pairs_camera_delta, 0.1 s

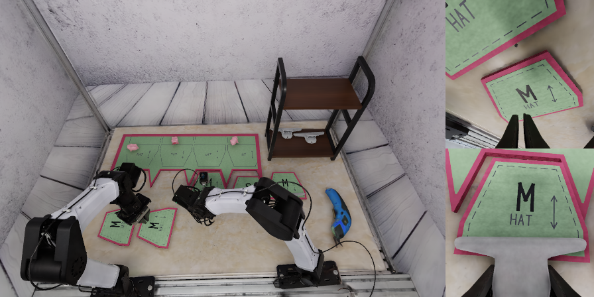R -62 207 945, 3 6 100, 100 -6 -2, 49. L -283 259 858, 19 68 71, 52 -68 52, 4. Camera 892, -3 -62 -79

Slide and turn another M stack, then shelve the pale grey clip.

R: position x=-3 y=+9 z=-20 rotation rx=-0.5 ry=-0.8 rz=+0.3 grip=-14 | L: position x=+0 y=+0 z=+0 rotation rx=+0.0 ry=+0.0 rz=+0.0 grip=-1
